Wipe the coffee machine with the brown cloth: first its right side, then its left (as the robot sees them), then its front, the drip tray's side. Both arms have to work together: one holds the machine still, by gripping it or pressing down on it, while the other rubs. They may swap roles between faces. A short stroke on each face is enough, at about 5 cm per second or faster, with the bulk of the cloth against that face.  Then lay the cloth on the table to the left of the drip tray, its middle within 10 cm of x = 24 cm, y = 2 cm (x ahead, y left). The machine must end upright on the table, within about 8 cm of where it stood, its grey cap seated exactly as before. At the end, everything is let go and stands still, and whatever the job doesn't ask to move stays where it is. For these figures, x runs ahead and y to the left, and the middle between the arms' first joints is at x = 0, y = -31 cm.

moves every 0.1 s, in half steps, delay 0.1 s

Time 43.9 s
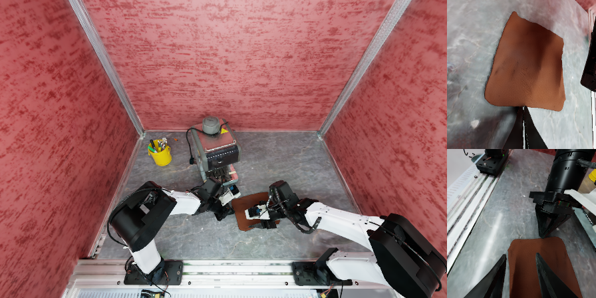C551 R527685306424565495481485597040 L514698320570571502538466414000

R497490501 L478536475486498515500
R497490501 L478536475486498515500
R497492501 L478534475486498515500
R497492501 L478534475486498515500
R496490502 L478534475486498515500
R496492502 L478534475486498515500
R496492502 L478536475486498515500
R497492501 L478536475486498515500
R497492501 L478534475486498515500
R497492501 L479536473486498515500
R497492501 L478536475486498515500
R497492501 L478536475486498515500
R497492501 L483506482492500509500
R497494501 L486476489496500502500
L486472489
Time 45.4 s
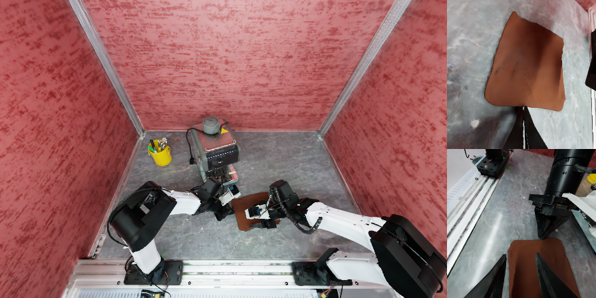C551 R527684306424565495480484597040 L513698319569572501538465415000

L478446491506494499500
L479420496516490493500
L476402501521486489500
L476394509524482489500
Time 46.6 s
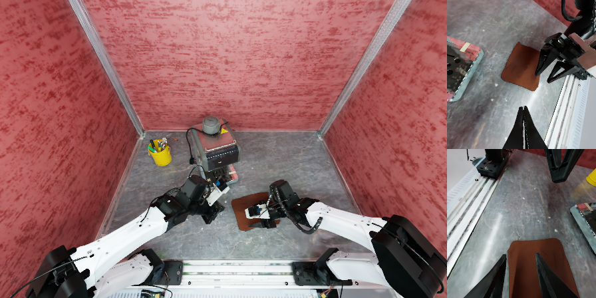C551 R526682306423564497483484597040 L502664312566571525555477420000

R502504513496538500500 L490386515514474500500
R502514513494540499500 L487386518514472500500
R501514517494544499500 L487384520516472501500
R499512521495544497500 L483384527516472501500
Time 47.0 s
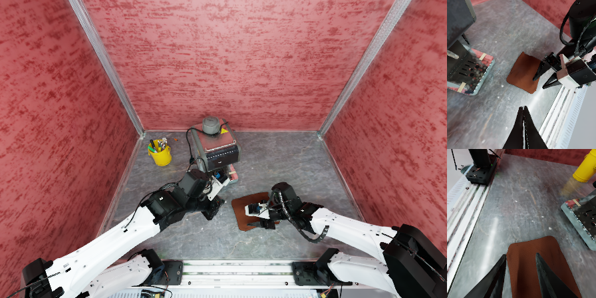C551 R526682307423563507498487599040 L501650313561571535564482425000

R500508523497546498500 L482384533515472502500
R499508525498546499500 L480390539512472503500
R500512523498548499500 L481398542511472505500
R500512523497548501500 L478402543510472504500
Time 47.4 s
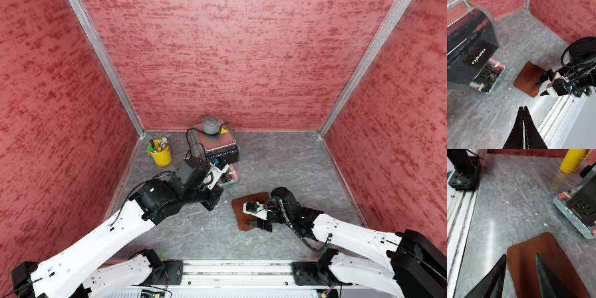C551 R524682308425564518515489598040 L500634318554572544572487432000

R500508526497548501500 L477400545511474505500
R502506527499550502500 L474400550511472505500
R501504529501550503500 L472402553511472505500
R502506527501550503500 L467406557511470505500
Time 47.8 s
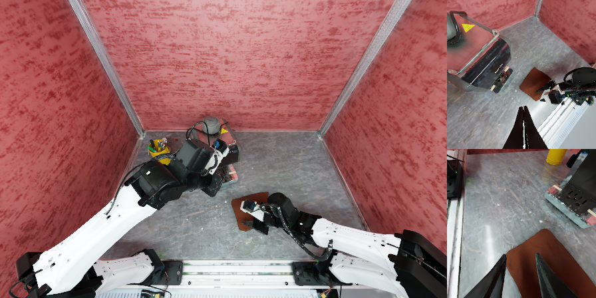C551 R522682309429564530532492594040 L499621324546573551579492440000

R504506528501552503500 L461426567507472507500
R505506529501552503500 L457442577505476508500
R505506529500552500500 L455456583502478508500
R505506529500552500500 L460474583502484508500
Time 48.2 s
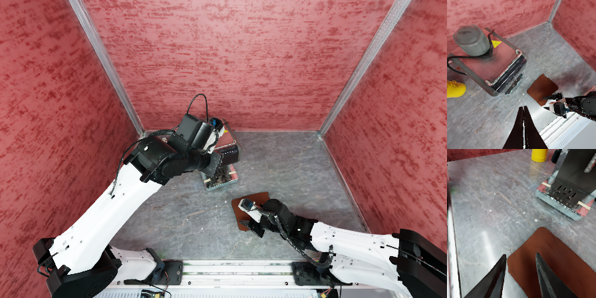C551 R521683309436565541549494587040 L494614336535576555587495451000

R504502531502552501500 L464486581502490508500
R500498533502550504500 L466492580501494506500
R503498533502550504500 L470490578502496504500
R505498529503546502500 L477486571503498502500
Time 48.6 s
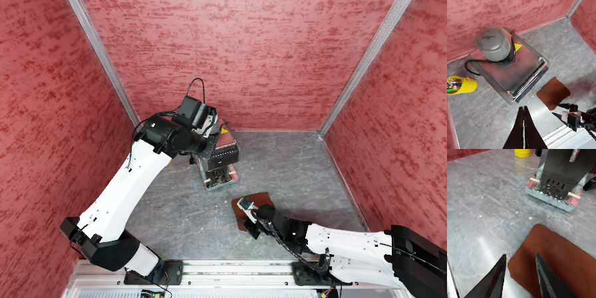C551 R520683311444566550564496577040 L488616350526581553591498458000

R505496526503540502500 L483484558
R507496526504536500500 L487480548507500500500
R509498524504532500500 L489478540508500498500
R509500520504526500500 L491476537510500499500
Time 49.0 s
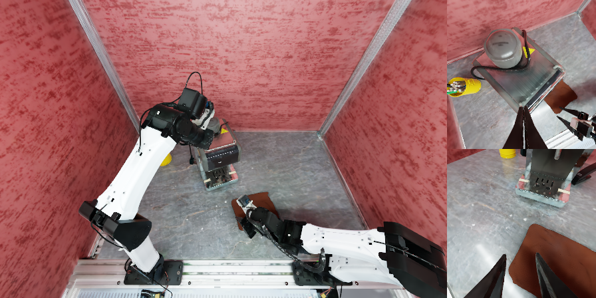C551 R519683312451566557574497568040 L485618357524583551591499459000

R506502520503536499500 L494476525511500497500
R501502522503548499500 L497474517511502497500
R497500524502558501500 L497470512512502496500
R503498525502564501500 L499470513512500496500
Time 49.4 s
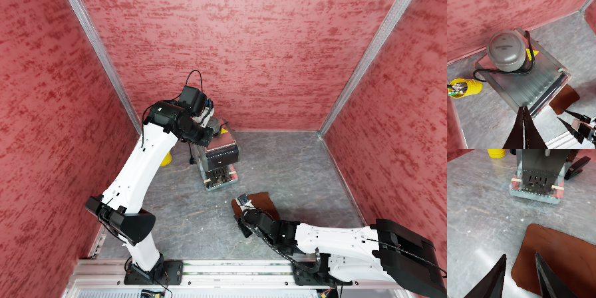C551 R517683313459567561582499557040 L485619358523584550591500458000

R513500529502568501500 L498470515512500496500
R516504527501570498500 L498470515512500496500
R522506521505554496500 L498470515512500496500
R528506515508538495500 L499472513512500496500
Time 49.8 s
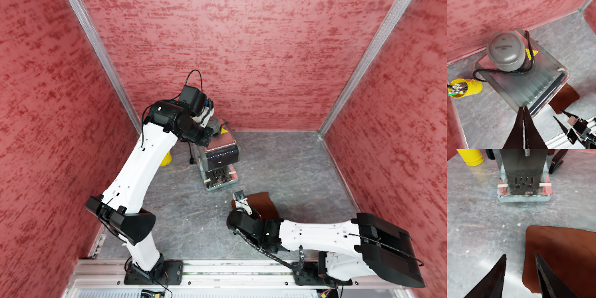C551 R513682316475569568594502533040 L485619358523584550591500458000

R533506511509524494500 L498472515512500496500
R526504511509516494500 L499472516513500494500
R519502512510512495500 L499472516513500494500
R514500511510510495500 L499472516513500494500
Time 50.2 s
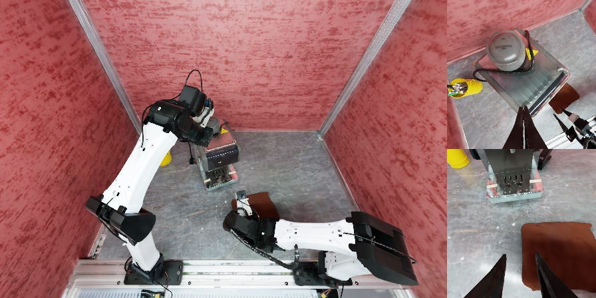C551 R516683316480570568596502527040 L485619358523584550591500458000

R513500513512508496500 L499472516512498496500
R511500512512508496500 L498472515512498496500
R511500512512508496500 L500472514512500496500
R511500512512508496500 L499474513512500496500
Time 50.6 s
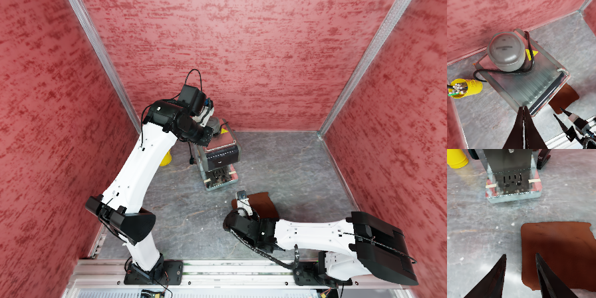C551 R516683316480570568597502526040 L485618359523583550591500458000

R511500512510508495500 L499476513512500496500
R511500512510508495500 L499476513512498496500
R511500512510508495500 L500476514512500496500
R511500512510506495500 L502476513512500496500
R511500512510506495500 L502476513512500496500
R510500511510506495500 L502476513512500496500
R510500511510506495500 L502476513510500495500
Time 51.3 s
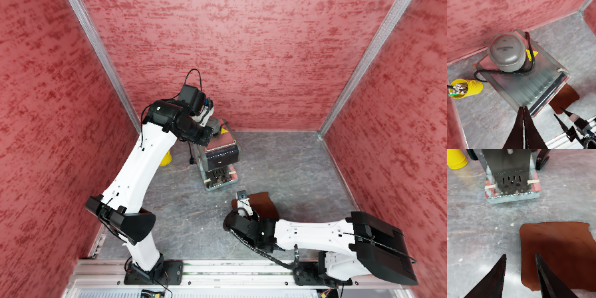C551 R516683316481570569597501525040 L485618359523583550591500458000

R509500508509506496500 L500476512510500495500
R509500508509506496500 L501478510509498496500
R509500508509506496500 L501478510509500496500
R507500507509504496500 L501478510509500496500
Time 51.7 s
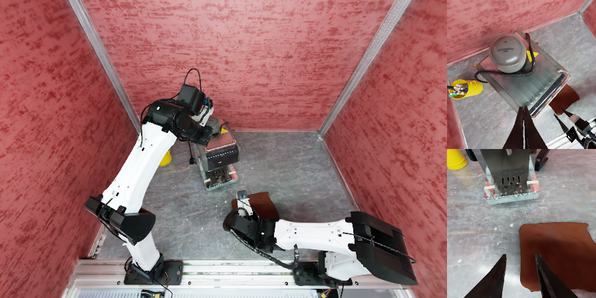C551 R517683316481569570597501525040 L485618359524583551591500458000

R507502507508504495500 L501478510509500496500
R507502507508504495500 L502478508509500496500
R507502507508504495500 L502478508509500496500
R507502507508504495500 L500480507509498496500
R507502507508504495500 L500482507508498498500
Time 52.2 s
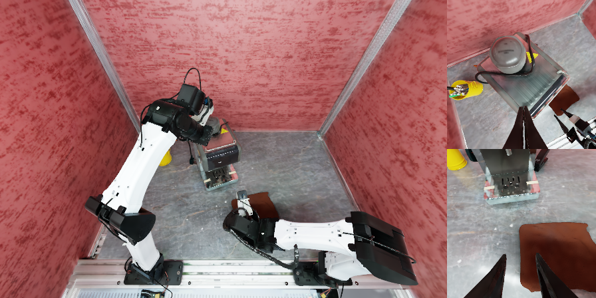C551 R517683316482569570597500525040 L485618360524582552591500458000

R506500506507504497500 L500482504507500497500
R504498505506502499500 L500484504507500497500
L500484504507498497500
L500484504506498499500
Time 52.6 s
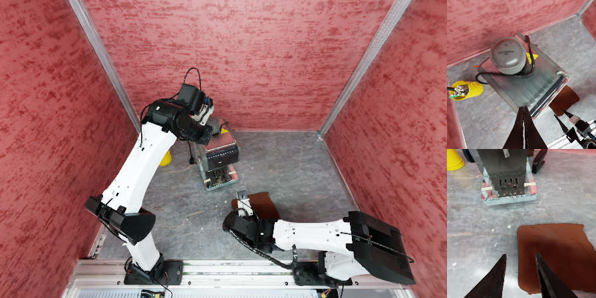C551 R518683317484568572597498523040 L485617360524582552591500458000

L498484503506498499500
L498484503506500499500
L499490502
L499490502
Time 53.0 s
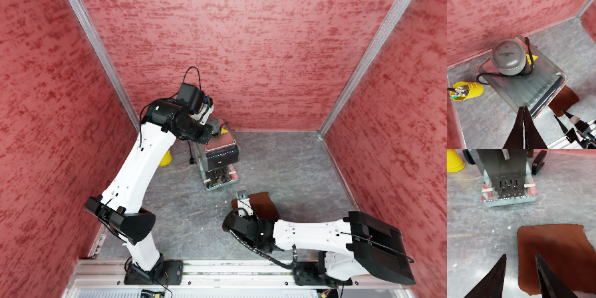C551 R517682317484567572597499523040 L485617360525581553591500458000

R503504499 L498490503
R504504498 L498490503
R504504498 L498490503
R504504498 L498490503
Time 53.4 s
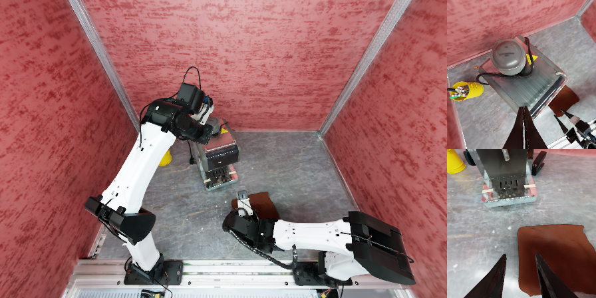C551 R517683317484567573597499523040 L485616360525581553591500458000

R501502498 L498490503
R495522520 L503510511
R486542541 L508532521
R488540538 L506534520
R483542546 L508536521
R471540550499494506500 L510530525509498496500
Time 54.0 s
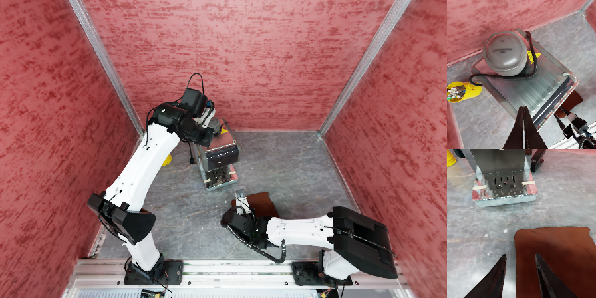C551 R517689323487566574598496521040 L486623362524583551591500458000

R473534540497492505500 L507522519509498496500
R472534537497492505500 L506510513509498496500
R468528532499492509500 L504496509510498495500
R470534521496494507500 L502498504510498495500
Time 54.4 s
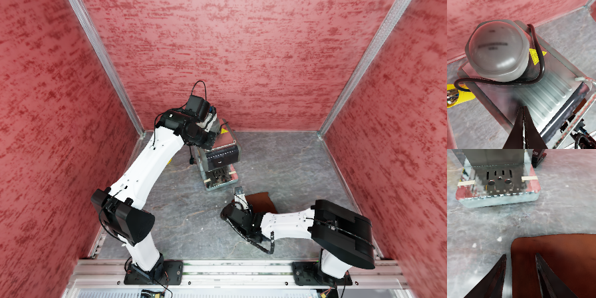C551 R516696328486567573597495523040 L487630365524583551591500458000

R478538510491494506500 L500504500508500495500
R482532496485496505500 L498516496507498497500
R490542482477496502500 L497524493
R495544478475496499500 L495528492
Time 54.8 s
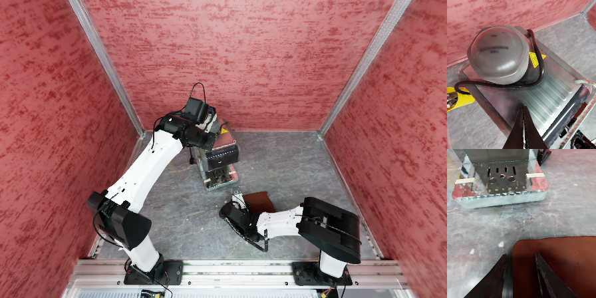C551 R514698330485566574597496523040 L487630365526579556591500458000

R500548474473496498500 L496534491
R502550471472494496500 L496542488492500502500
R503554469470494495500 L494546487491500504500
R505558465467494496500 L493552484488498504500
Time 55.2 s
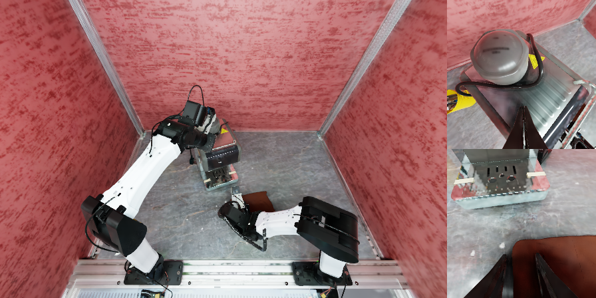C551 R513699330486567573598497522040 L487630366527576559591500458000

R504560463465494495500 L492558483487498506500
R506564459465492495500 L491564480484498507500
R506564459466492493500 L489564479483498508500
R508562460466492493500 L489564476480498509500
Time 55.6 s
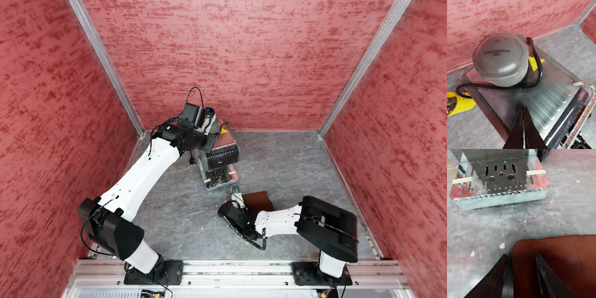C551 R513699330486568572598498521040 L488630366529573562591500458000

R510562461466492493500 L488564474478498510500
R510562461468492494500 L488564474478498510500
R510562461468492494500 L486564473476498511500
R510562461468492494460 L486564473476498511500
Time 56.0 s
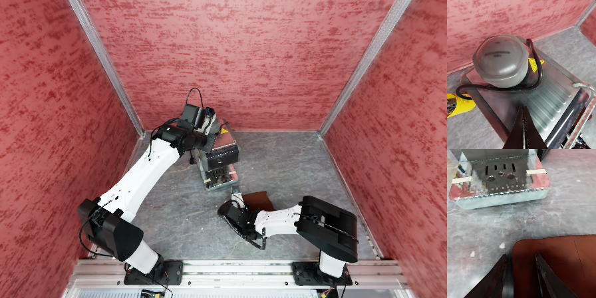C551 R513699330486568572598498521040 L488630367529573562591500458000

R510562461468492494460 L486564473475498510500
R515568457466492491481 L489564472475500510500
R523566460469492485491 L489564472475500510500
R523566460469492485491 L486564473476498511500
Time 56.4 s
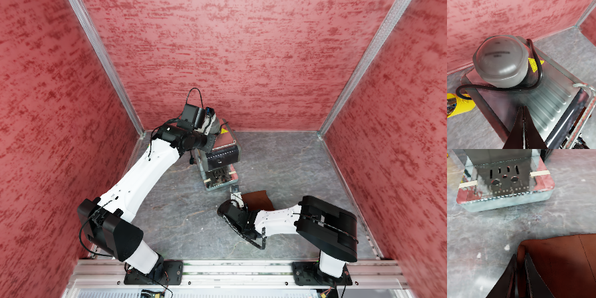C551 R511698330483568572598502521010 L488630367529573562591500458000

R523564460471492486491 L486564473476498511500
R523564460471492486491 L486564473476498511500
R523564460471492486491 L486564473475498510500
R523564460471492486491 L487564471475498510500
R523564460471492486491 L487564471475498510500
R522564462471492486491 L486564473476498511500
R522564462471492486491 L486564473476498511500
R523564460471492486491 L486564473475498510500
R522562462471492486491 L487564471475500510500
R521534473486494489491 L487572471474500512500
R520506487500494493491 L486578470471498513500
R521502489503494492491 L484578469471498513500
R525476490501492503491 L484578469471498513500
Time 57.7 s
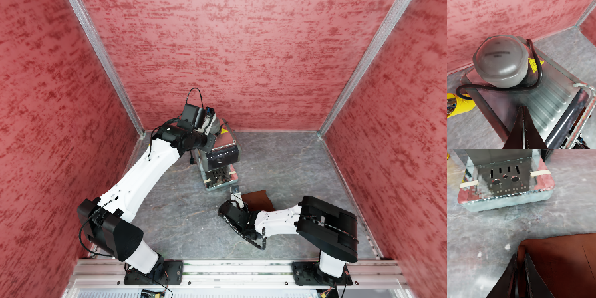C551 R512698330482567572597502522010 L488630367529573562591500458000

R523448493499490513491 L484578469471498513500
R519444496498490518491 L484578469471498513500
R509424501498490529491 L484578469471498513500
R510420499495488535491 L484578469471498513500
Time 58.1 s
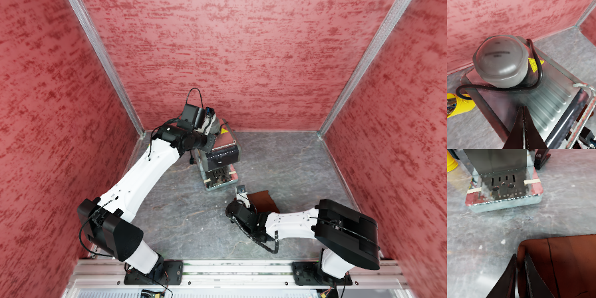C551 R516691329476565572597507525010 L488630367529573562591500458000

R509430496494488532491 L486578470471498513500
R513424498494486536491 L484578469471498513500
R517426496493484538491 L484578469471498513500
R522434495494484536491 L484578469471498513500
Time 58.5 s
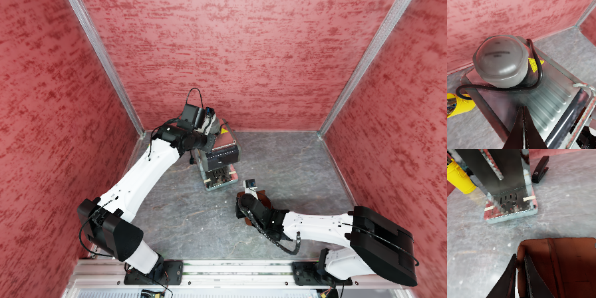C551 R522678330463560571593526526010 L488630367529573562591500458000

R522426495495482539491 L486578470471498513500
R519424493495480539491 L484578469471498513500
R519430493496480537491 L484578469471498513500
R518426490496478537491 L484578469471498513500
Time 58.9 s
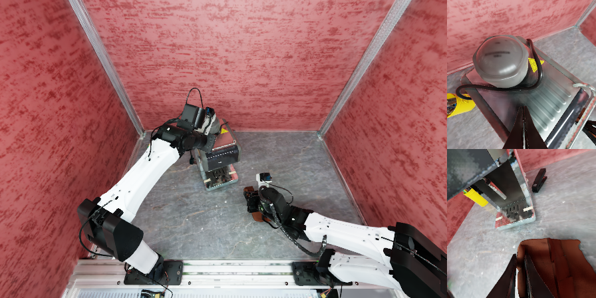C551 R527668331452553570587541528010 L488630367529573562591500458000

R521428489493476538491 L486578470471498513500
R519436488493478534491 L484578469471498513500
R520434494494476536491 L484578469471498513500
R519436500494474541491 L484578469471498513500
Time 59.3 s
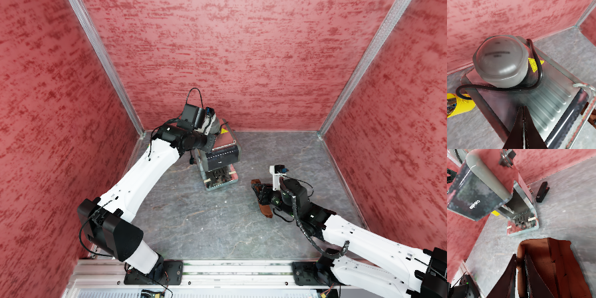C551 R533657333441544568577555531010 L488630367529573562591500458000

R514446500494476536491 L484578469471498513500
R513440510496476540491 L484578469471498513500
R507428519500472545491 L484578469471498513500
R506428520502476542491 L484578469471498513500
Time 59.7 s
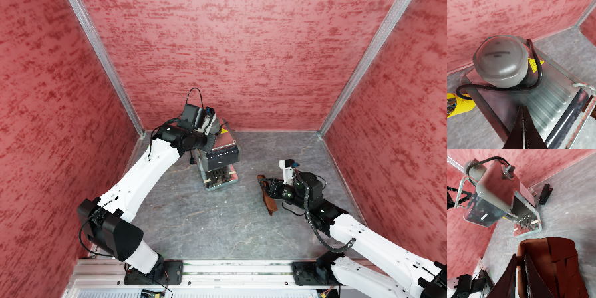C551 R540653337433538564567568529010 L488630367529573562591500458000

R505422534506474544491 L484578469471498513500
R501408540508472547491 L484578469471498513500
R503408544512474545491 L484578469471498513500
R499408551514476546491 L484578469471498513500
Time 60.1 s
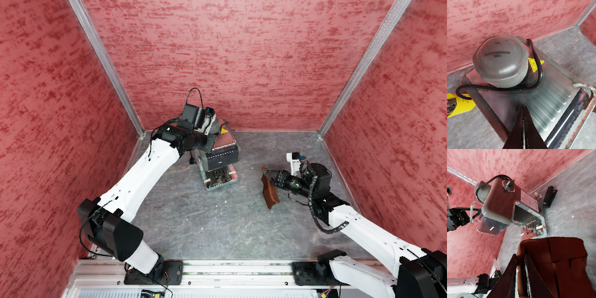C551 R545650346426528561552581526010 L488630367529573562591500458000

R492408554516474550491 L484578469471498513500
R485414562516476550491 L484578469471498513500
R484418563516478550491 L484578469471498513500
R474420561518478547491 L484578469471498513500
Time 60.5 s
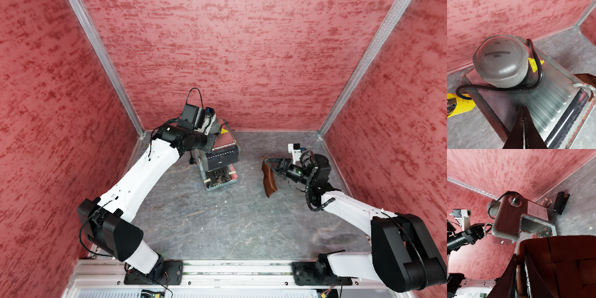C551 R544646358418512557532591526010 L488630367529573562591500458000

R472422565520480548491 L484578469471498513500
R466430566518482547491 L484578469471498513500
R460436565518482547491 L484578469471498513500
R466440540517484537491 L484578469471498513500
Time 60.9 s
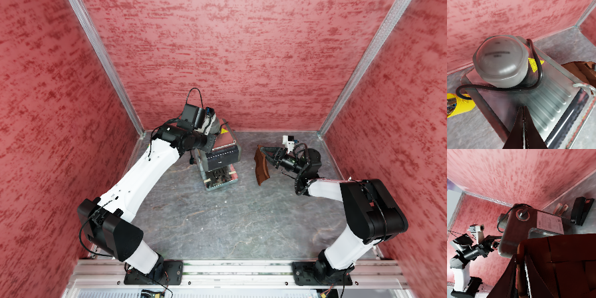C551 R539644373415492553508596528010 L488630367529573562591500458000

R454446533517484525491 L484578469471498513500
R449454532516488517491 L484578469471498513500
R446464537514492511491 L484578469471498513500
R437484536510494506491 L484578469471498513500
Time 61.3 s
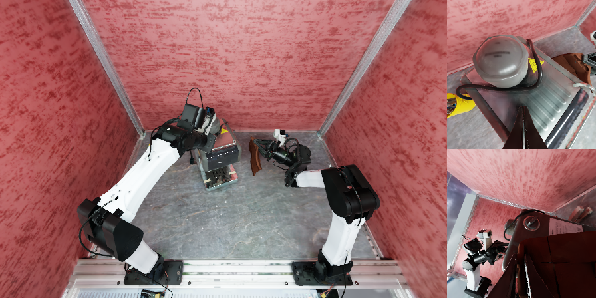C551 R532640378414482548498595532010 L488630367529573562591500458000

R439496530507496504491 L484578469471498513500
R443498528506496501491 L484578469471498513500
R449500513 L484578469471498513500
R459500505 L484578469471498513500
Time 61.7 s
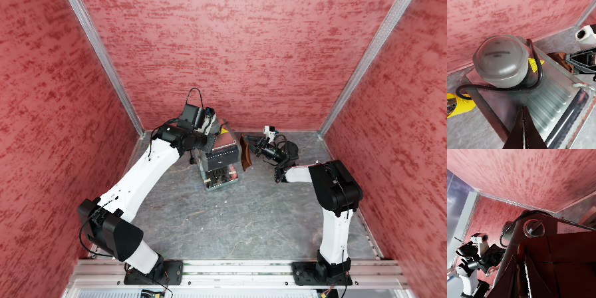C551 R522640382413480546496594533010 L488630367529573562591500458000

R465500499 L484578469471498513500
R476498501506500499491 L484578469471498513500
R480498502506500499491 L484578469471498513500
R483496501507500497491 L484578469471498513500
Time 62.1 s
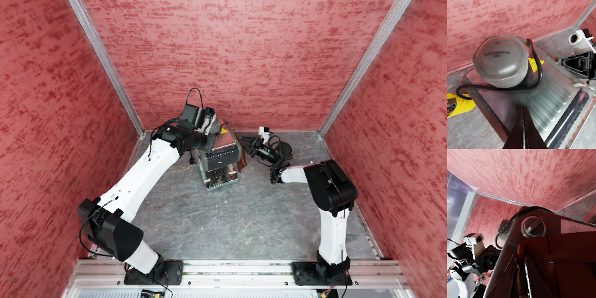C551 R518641381414481547496595532010 L488630367529573562591500458000

R480496497507498497491 L484578469471498513500
R477496495508498498491 L484578469471498513500
R477496495507498500491 L484578469471498513500
R472496492508496498491 L484578469471498513500
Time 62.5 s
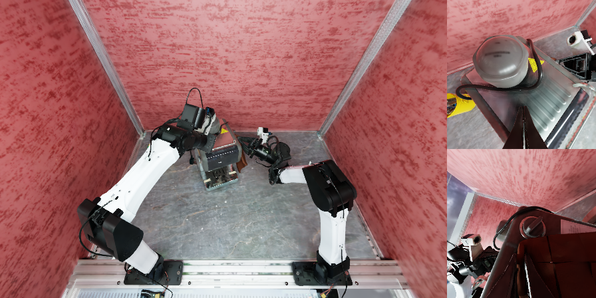C551 R517642382415481549497595532010 L488630367529573562591500458000

R474496489508494498491 L484578469471498513500
R475494487508492498491 L484578469471498513500
R476494485507490497491 L484578469471498513500
R478494486507490497491 L484578469471498513500
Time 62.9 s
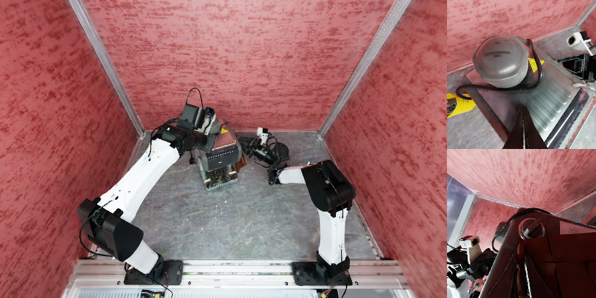C551 R516642382416480550497595532010 L488630367529573562591500458000

R476494485507488497491 L484578469471498513500
R478494486507488497491 L486578470471498513500
R478494486507488497491 L484578469471498513500
R478494486507490497491 L484578469471498513500
